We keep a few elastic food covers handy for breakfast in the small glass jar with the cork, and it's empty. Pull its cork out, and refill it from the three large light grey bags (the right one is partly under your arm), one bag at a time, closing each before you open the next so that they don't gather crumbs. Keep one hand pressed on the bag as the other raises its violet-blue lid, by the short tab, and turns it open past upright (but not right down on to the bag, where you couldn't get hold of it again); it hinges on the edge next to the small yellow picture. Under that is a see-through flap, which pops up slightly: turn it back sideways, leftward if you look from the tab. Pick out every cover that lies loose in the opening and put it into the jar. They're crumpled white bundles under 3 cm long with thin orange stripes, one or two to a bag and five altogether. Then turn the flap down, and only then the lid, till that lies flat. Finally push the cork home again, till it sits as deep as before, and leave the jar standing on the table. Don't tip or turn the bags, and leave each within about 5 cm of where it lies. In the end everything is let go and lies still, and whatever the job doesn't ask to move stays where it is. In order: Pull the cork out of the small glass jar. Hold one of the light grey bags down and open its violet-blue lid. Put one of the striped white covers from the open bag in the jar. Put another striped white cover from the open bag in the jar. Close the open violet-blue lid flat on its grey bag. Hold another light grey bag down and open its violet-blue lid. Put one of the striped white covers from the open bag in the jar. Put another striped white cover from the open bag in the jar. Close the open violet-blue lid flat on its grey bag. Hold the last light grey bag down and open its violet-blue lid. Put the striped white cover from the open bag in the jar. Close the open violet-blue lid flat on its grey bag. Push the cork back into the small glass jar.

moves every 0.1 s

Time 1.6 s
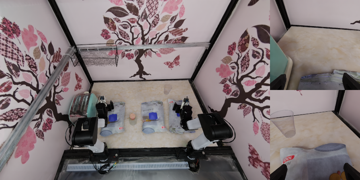C550 R599709381520534592598503478093 L433704386485535593599501515092

L505519481482500503474
L509538462464499507474
L525517453458504511486
L536490453458508515500
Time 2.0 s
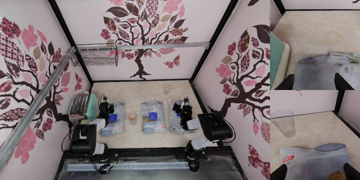C550 R599709381520534592598503478093 L437708379486553583599508512067

L544471453459513515500
L545468449457515516500
L544482444454516515500
L544490440453517515500
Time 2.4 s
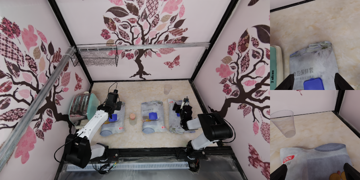C550 R599709381520534592598503478093 L460689372495576565597520485066

L546503439452519513500
L547509438453520511500
L549515440455521508500
L550515443458521505500
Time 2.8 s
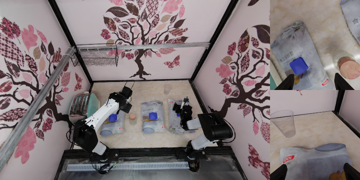C550 R599709381520534592598503478093 L479689360498595530587516454066

L547513454465518502500
L543510464472516500500
L526512472479511501500
L512514477485507502500
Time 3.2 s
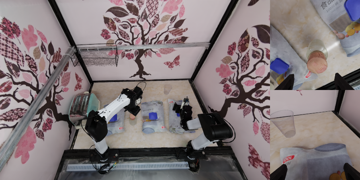C550 R599709381520534592598503478093 L493693353502600509579504439066

L500510482489504503500
L497505487493503502500
L496504489494502503500
L496504490495502503500
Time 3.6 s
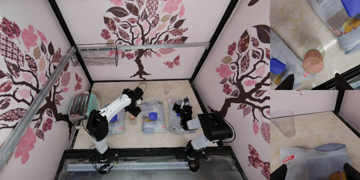C550 R599709381520534592598503478093 L494694351502600504578501437066

L496504490495501503500
L496504490495501503500
L496504492496501503500
L497503494497501502500
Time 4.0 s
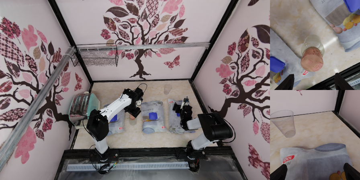C550 R599709381520534592598503478093 L494695349500600501578501437066

L498502496
L499501498
hold
hold
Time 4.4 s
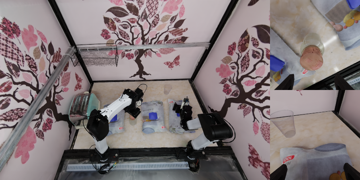C550 R599709381520534592598503478093 L493695348499600499577500436066

hold
L502508505501500499500
L503515509503500498500
L502523510502500498500
L501525511503499498500
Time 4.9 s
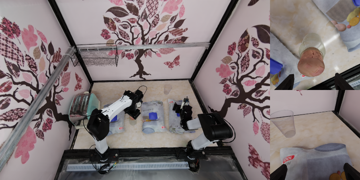C550 R599709381520534592598503478093 L493701348498600498577500436066

L501523510502499498500
L499521508502499499500
L500512509
L500505509502498498500
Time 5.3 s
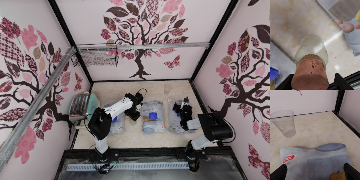C550 R599709381520534592598503478093 L492707348497600497576500435066

L501500510503498498495
L500499509503498498495
L500499508502499498490
L500499508502498499490
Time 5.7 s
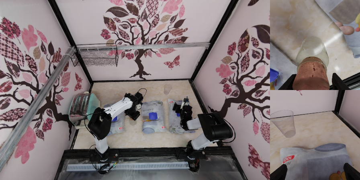C550 R599709381520534592598503478093 L493707349498600498577500436056

L500499506502499499490
L501499504501499499490
L501499503501499499490
L500499502501500500490
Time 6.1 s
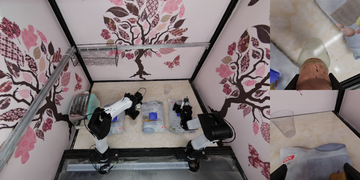C550 R599709381520534592598503478093 L493707349499600499577500436046

L500499502501500500495
L500499502501500500495
L500496501500500500495
L499493499499500501505
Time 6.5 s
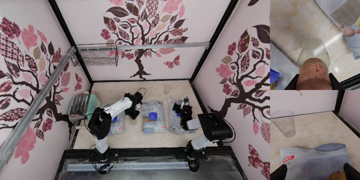C550 R599709381520534592598503478093 L493707349499600499577500436046

L499488499
L498484498
L499479498
L499476498
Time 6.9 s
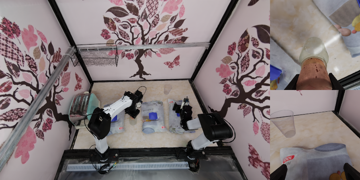C550 R599709381520534592598503478093 L493703350500600499577500436046

L499476498500500500500
L498479497
L496487494
L496490494
